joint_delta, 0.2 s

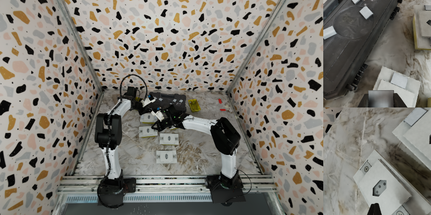R joints 42 117 79 -9 -31 17, 324 107 96, 8 78 -63, 64 -52 -56, 0. L joints -9 117 90 -37 40 52, 455 129 122, 24 -69 -68, -94 -34 1, 26. Camera -114 93 882, 61 -5 -79, -4 -100 3

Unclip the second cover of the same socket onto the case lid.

R492477490496482483500 L429586635568398316495
